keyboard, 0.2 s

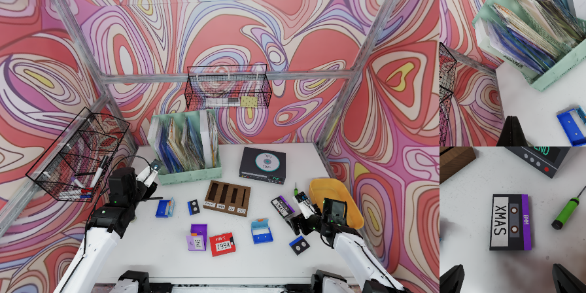R 297 780 350, -31 73 61, 89 -1 46, 89. L -298 574 420, -9 47 88, 73 63 -27, 0. Camera 843, -2 71 70, 100 3 0

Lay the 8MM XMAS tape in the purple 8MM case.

R> r1
